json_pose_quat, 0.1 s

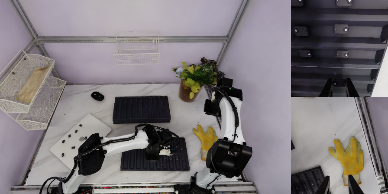R 331 -410 212, 28 -9 -96, -30 -95 0, 27. L 170 -101 48, 2 -5 -100, -100 3 -2, 17. Camera -121 -55 905, 63 -2 -77, -2 -100 0
{"right": {"position": [0.331, -0.410, 0.212], "rotation": [0.023, 0.977, -0.152, 0.145], "gripper": 0.027}, "left": {"position": [0.170, -0.101, 0.048], "rotation": [0.009, 0.696, -0.717, 0.026], "gripper": 0.017}}

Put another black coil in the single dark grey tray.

{"right": {"position": [0.331, -0.410, 0.213]}, "left": {"position": [0.170, -0.101, 0.042], "rotation": [0.005, 0.699, -0.715, 0.020], "gripper": 0.002}}
